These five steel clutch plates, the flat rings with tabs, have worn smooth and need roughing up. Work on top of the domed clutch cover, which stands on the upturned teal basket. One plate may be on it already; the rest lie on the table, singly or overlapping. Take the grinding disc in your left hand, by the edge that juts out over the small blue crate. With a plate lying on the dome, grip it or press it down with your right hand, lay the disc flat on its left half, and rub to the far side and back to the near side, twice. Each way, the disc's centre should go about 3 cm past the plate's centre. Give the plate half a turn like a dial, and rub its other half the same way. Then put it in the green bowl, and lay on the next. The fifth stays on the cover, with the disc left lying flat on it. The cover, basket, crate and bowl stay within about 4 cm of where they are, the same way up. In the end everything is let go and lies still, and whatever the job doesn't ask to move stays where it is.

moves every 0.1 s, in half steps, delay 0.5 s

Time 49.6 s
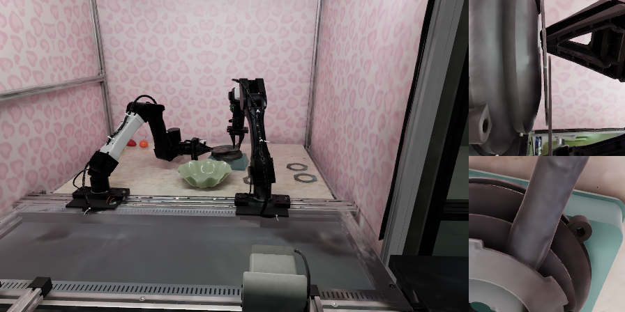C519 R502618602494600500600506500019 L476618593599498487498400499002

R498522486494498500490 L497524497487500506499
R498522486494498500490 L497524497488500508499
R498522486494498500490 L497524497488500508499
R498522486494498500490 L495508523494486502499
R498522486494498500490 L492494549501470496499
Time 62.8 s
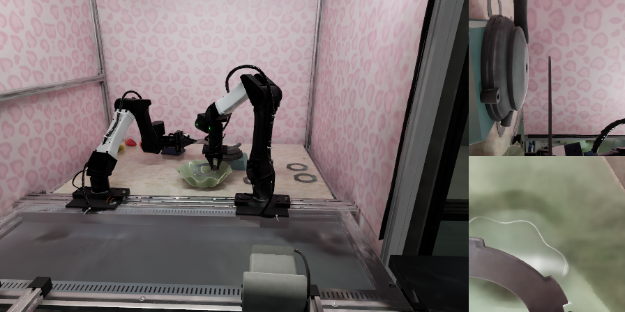C519 R479627551495598517600504502019 L455612606600498493499400503002

R498514501497500499514
R499514498497500497513
R501514497497500497510
R503514495
R503512495
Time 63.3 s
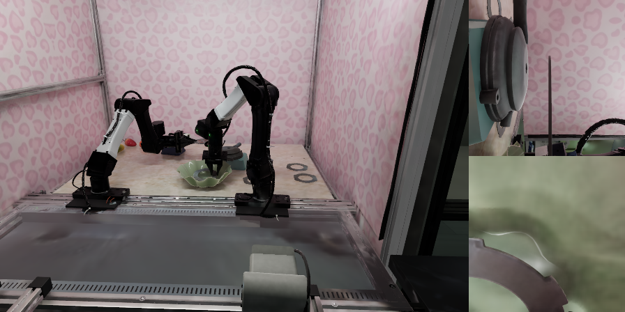C519 R479632552494598519600506502019 L455612606600498493498400503002

R503508495
R503472497497498497500
R506436498495496497500
R517394501492494496500
R525364505491492499500
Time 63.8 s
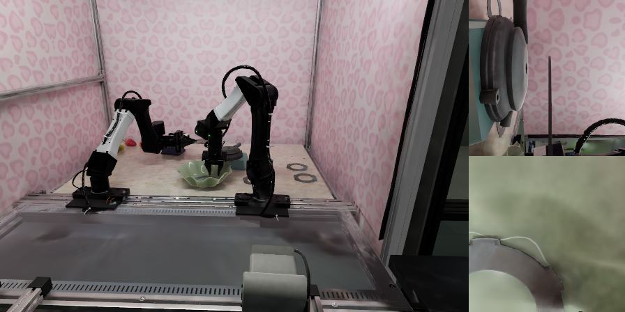C519 R478633552494598518600506501031 L455612606600498493498400503002

R554386500489490499500
R584426486486490496500
R597464476483488493500
R595480476484486495511
R592490480484484497511
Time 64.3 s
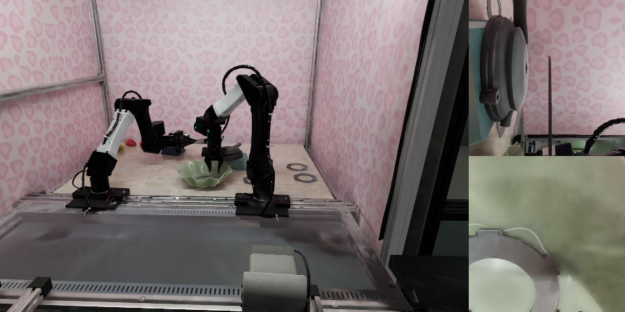C519 R479626553497599516600503502031 L455612606600498493498400503002

R591496482485482498506
R588498485487482500500
R584500486490480501500
R582500487490480503500
R578510488490480503500
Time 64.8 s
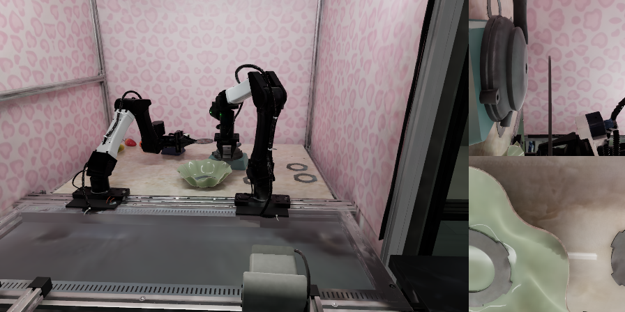C519 R494614555499599512600501501038 L455612606600498493498400503002

R574520489490478503500
R563528488493478504500
R540522494495480506500
R527524500497482505500
R520526502497484505500
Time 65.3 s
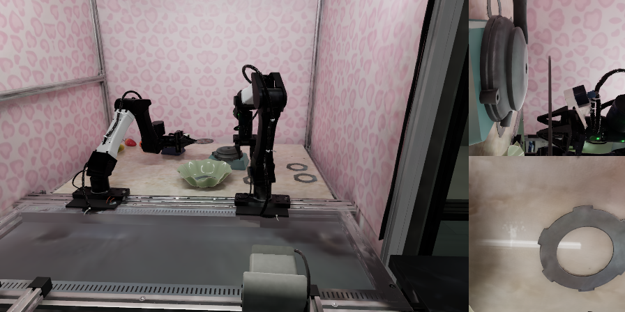C519 R513616556501600505600499502041 L455612606600498493498400503002

R519528500495488506500
R518526498495490506500
R513520500497490505500
R508514500499490504500
R506512498499492504500
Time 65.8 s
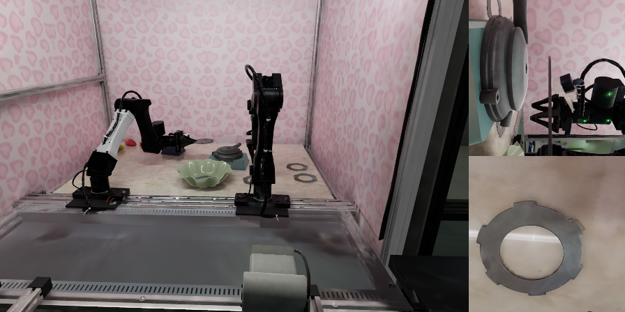C519 R526621555502600502600498507041 L455612606600498493498400503002

R508512498497494505500
R509514495497494505500
R507514496497494505500
R503508495497494505500
R499504496497494505500
